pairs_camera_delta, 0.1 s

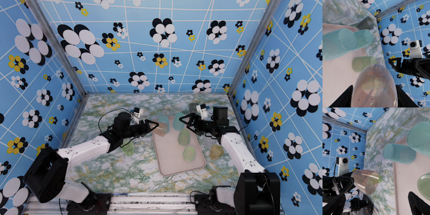R 125 82 786, -79 -7 60, 51 48 72, 91. L -38 101 798, 84 -10 53, 45 -41 -79, 60. Camera 876, -1 -63 -77

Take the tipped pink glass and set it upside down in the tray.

R: position x=+37 y=+36 z=+8 rotation rx=-3.6 ry=+8.7 rz=-11.5 grip=+1 | L: position x=+10 y=+25 z=+24 rotation rx=+2.0 ry=-11.2 rz=+12.4 grip=-41
